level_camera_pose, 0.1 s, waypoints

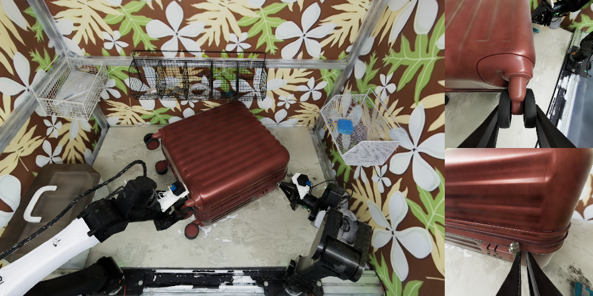R 246 782 429, -70 18 69, 70 0 71, 8. L -129 691 292, 64 69 33, 49 -3 -87, 46. Camera 899, 1 79 62, 100 -1 0
R561695357430518569570500571008 L468673323564569533549497413046

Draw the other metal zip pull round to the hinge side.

R555696343424515564564502576002 L459674322566571525533502406035
